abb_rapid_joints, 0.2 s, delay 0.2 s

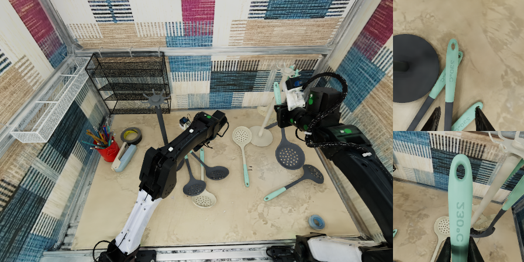R joints 9 75 79 -29 0 -7, 413 -246 346, 89 13 -44, 20 -97 11, 17. L joints -38 140 133 -77 -31 -83, 444 67 101, 38 35 -86, 71 -70 3, 38. Camera -47 57 795, 63 -1 -78, -3 -100 -1
T_ROB_R: MoveAbsJ [8.8,75.3,79.1,-28.7,-0.3,-7.4], vmax, fine, tool0;
T_ROB_R: g_MoveTo 16.5;
T_ROB_L: MoveAbsJ [-38.4,139.6,132.8,-76.9,-31.3,-82.6], vmax, fine, tool0;
T_ROB_L: g_MoveTo 38.1;

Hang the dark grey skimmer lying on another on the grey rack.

T_ROB_R: MoveAbsJ [2.5,75.3,71.0,-7.1,2.2,-0.3], vmax, fine, tool0;
T_ROB_R: g_MoveTo 0.0;
T_ROB_L: MoveAbsJ [-37.7,143.0,136.2,-81.1,-31.5,-79.8], vmax, fine, tool0;
T_ROB_L: g_MoveTo 38.6;
